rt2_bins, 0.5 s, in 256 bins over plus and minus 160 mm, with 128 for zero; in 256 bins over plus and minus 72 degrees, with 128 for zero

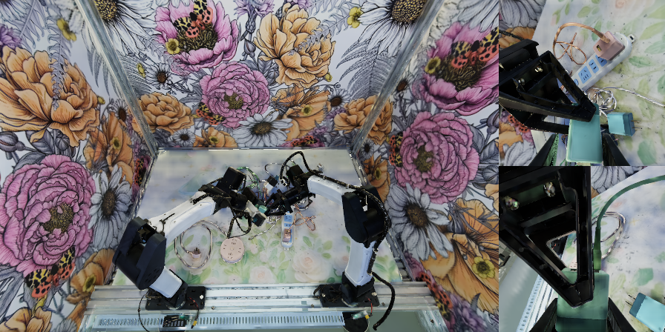R 268 -20 150, -34 88 -32, 82 12 -56, 41. L 270 5 167, 11 -73 -68, -54 53 -66, 41. Camera -127 57 887, 64 -2 -76, -1 -100 1

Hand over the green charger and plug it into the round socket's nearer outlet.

0 128 128 128 128 128 128 255 128 128 128 128 128 128 163
